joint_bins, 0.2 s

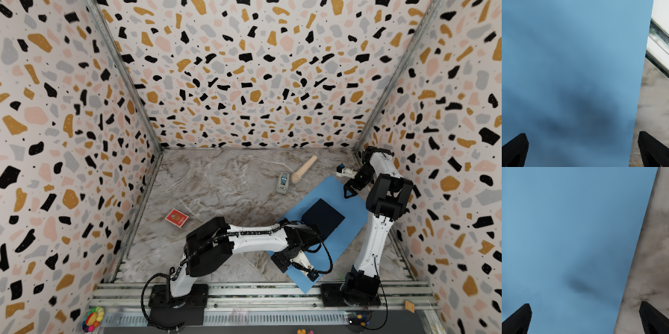R joints -20 140 122 -78 -5 -60, 428 -439 37, -7 12 -99, 64 -76 -13, 93. L joints -74 116 86 -47 -2 68, 126 -105 54, 9 -19 -98, -62 76 -20, 94. Camera -123 59 882, 64 -1 -77, -1 -100 1

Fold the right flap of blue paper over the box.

128 128 128 128 128 128 255 127 128 129 128 127 128 255
